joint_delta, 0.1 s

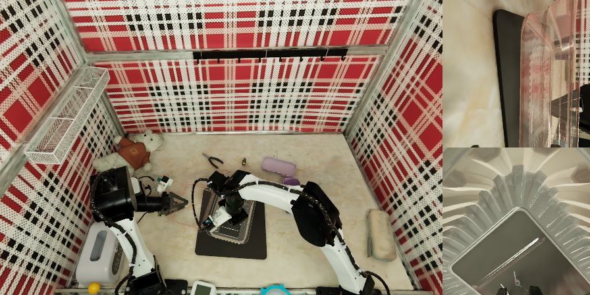R joints 55 130 104 -63 -6 -70, 237 69 40, -8 7 -99, 81 58 -2, 17. L joints 23 116 54 -47 65 31, 295 261 49, 21 -90 -39, -9 -41 91, 48. Camera -148 64 899, 66 5 -75, 5 -100 -3

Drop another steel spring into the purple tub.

R503505477532499512501 L500500500500500500501
